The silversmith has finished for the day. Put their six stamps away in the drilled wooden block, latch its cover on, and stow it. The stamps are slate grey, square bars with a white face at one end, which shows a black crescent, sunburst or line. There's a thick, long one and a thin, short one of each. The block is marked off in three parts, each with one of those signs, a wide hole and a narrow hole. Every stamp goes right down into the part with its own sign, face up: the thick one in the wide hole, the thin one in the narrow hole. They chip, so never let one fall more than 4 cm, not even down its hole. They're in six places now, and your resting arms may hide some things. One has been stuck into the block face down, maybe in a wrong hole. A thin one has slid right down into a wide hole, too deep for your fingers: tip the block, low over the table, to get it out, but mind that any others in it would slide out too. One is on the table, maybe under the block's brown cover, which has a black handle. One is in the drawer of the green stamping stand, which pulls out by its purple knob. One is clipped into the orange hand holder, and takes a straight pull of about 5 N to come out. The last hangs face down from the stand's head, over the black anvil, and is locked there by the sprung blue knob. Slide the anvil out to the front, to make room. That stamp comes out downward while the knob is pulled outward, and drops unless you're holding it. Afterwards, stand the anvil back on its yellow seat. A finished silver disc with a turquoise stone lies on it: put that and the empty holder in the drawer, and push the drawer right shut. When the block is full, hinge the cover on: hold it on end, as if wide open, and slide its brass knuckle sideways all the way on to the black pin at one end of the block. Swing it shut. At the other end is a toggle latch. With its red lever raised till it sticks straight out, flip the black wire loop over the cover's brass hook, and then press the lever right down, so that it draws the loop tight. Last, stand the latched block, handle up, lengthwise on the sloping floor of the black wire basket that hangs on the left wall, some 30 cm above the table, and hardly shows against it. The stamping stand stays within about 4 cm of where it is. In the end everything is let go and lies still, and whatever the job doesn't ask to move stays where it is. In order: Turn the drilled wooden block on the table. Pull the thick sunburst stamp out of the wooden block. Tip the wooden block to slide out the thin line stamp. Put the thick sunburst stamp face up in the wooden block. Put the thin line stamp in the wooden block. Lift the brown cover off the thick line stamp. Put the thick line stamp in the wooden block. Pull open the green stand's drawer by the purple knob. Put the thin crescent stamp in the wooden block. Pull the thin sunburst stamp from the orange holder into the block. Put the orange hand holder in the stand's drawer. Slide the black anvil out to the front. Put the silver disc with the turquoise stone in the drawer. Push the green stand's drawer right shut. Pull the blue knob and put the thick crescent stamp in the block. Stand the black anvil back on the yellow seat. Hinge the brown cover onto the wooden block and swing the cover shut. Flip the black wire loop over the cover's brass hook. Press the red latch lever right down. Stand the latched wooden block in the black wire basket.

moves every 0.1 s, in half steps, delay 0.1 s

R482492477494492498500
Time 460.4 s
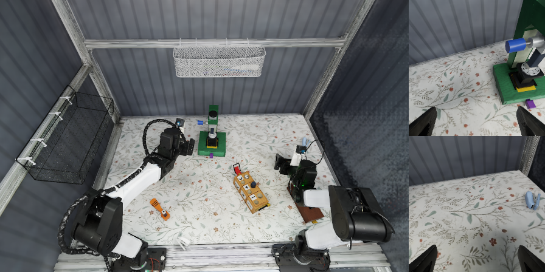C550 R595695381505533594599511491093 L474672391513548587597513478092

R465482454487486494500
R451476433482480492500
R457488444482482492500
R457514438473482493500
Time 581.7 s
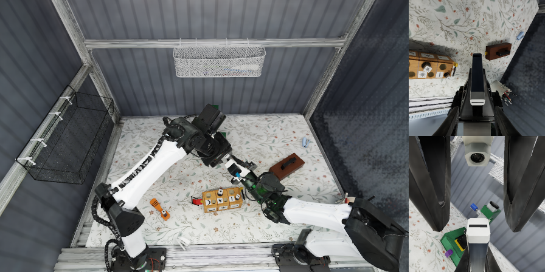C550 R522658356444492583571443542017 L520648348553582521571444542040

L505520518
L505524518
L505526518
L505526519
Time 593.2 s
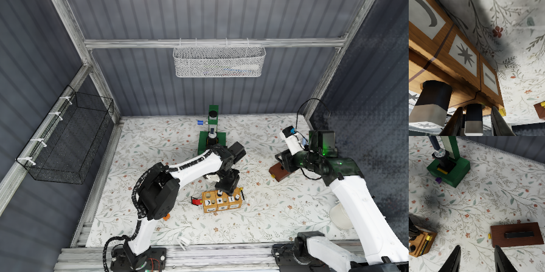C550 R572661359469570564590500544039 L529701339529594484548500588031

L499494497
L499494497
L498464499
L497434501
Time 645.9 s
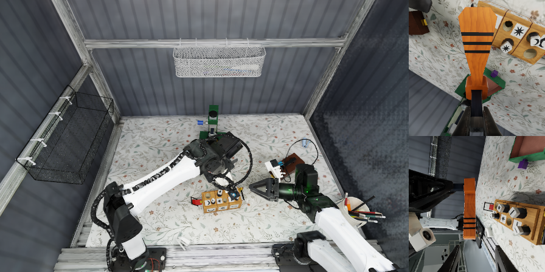C550 R542674331406525522529594519041 L517667345522591535415536462013

L526516500501510507490
L520518500500508509490
L520518500499508508490
L520518500499508506490
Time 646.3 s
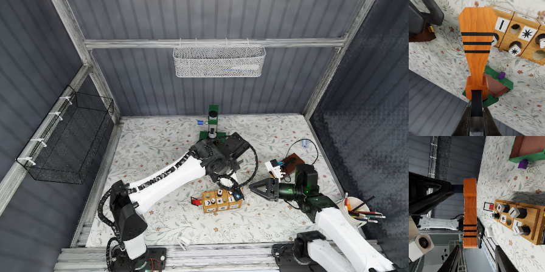C550 R542674331406525522529594519041 L522666345524590536413536468013

L518520499499506508490
L515520500499506508490
L513520501498504506490
L504522502498500506490
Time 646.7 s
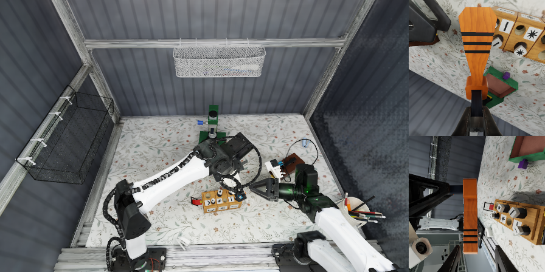C550 R542674331406525522529594519041 L524665345524590536411536471013

L502522501496500505490
L502522501496500505490
L502522501496500505490
L499520502496498505490
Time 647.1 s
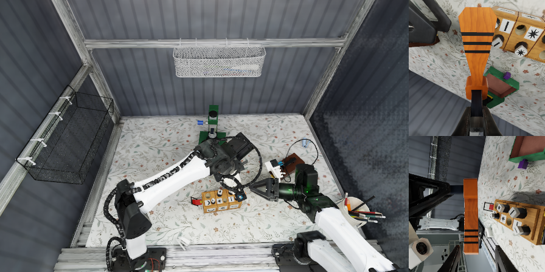C550 R542674331406525522529594519041 L525666345524590536411536472013

L499518502
L497510501
L498506499
L496504500
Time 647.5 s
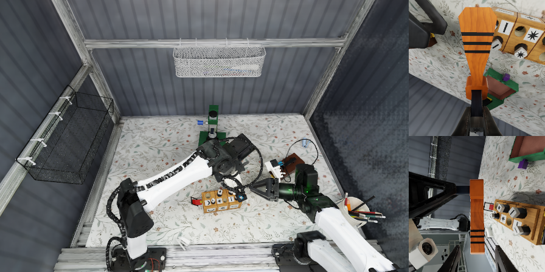C550 R542674331406525522529594519041 L525668345523591535410534472013

L496504500
L496504498
L498502499
hold
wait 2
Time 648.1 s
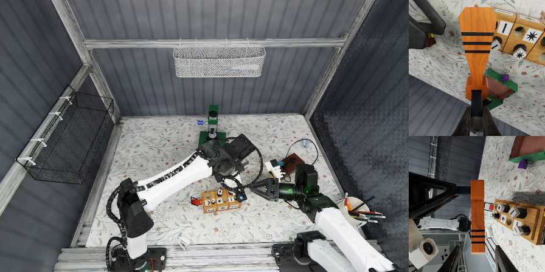C550 R542674331406525522529594519041 L525668345522591535410533471013

hold
R482504507503496499500
R467508512503494497500
R458508517503494497500
R463504521505498498500
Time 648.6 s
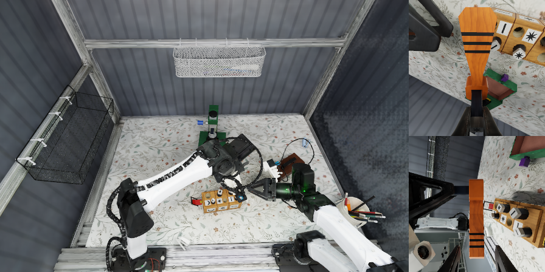C550 R539676331405526519530594519041 L525668345522591535410533471013

R473496521507502499500
R478490521511504500500
R479490517508504501500
R480492515506504502500
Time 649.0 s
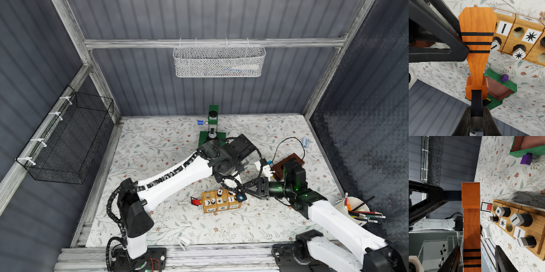C550 R535678333406528517531593519041 L525668345522591535410533471013

R481494514
R481496514
R482496512
R487496510
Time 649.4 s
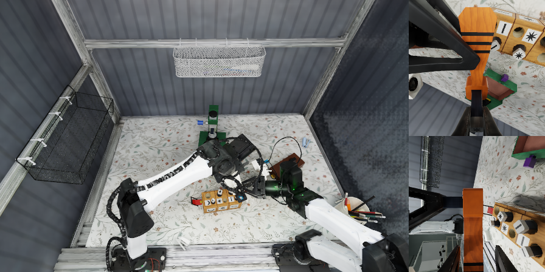C550 R532678334406528518532593520041 L525668345522591535410533471013

R492496508
R495494507
R497496503
R497496503
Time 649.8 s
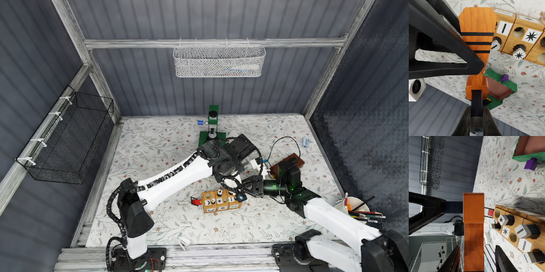C550 R530678335406528519531593521041 L525668345522591535410533471013

R497498501502500501460
R497498501502500501460
R499500502500500500481
R502504501498502499482
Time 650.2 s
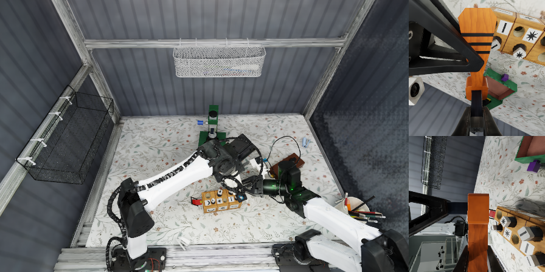C550 R530677335406527519531593522019 L525668345522591535410533471013

R503504499498502499482
R503504499
hold
R501504498
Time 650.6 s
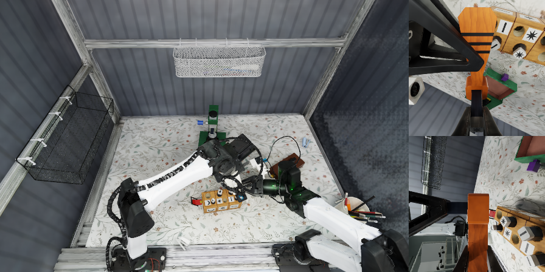C550 R530677335406527519531593522019 L525668345522591535410533471013

hold
hold
hold
hold
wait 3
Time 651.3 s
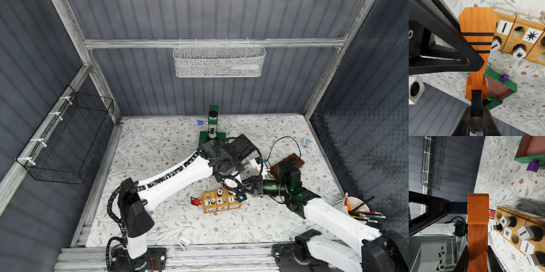C550 R530678335406527519531593522019 L525668345522591535410533471013

R504512502494502498490 L498492499
R507520503491504496490 L499486502503500499490
R510528502487506494490 L499478502503500497490
R513536501482508490490 L499472502506500496490
R513546499479508489490 L498470504506500496490
R514548497477508488490 L498468506507500494490
R513544495478506490490 L499472506507500494490
